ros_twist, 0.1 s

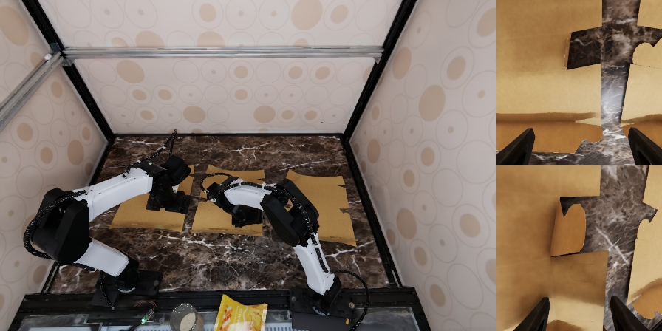R 249 -78 29, 18 -44 -88, 3 -89 45, 62. L 235 219 85, 11 5 -99, 1 -100 -5, 93. Camera -177 -82 887, 62 5 -78, 10 -100 1

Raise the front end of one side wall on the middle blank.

right_twist: {linear: {x: 0.017, y: 0.002, z: 0.011}, angular: {x: 0.67, y: 0.02, z: 0.01}}
right_gripper: {position: 0.082}
left_twist: {linear: {x: 0.000, y: -0.001, z: 0.004}, angular: {x: 0.00, y: 0.00, z: 0.00}}
left_gripper: {position: 0.094}
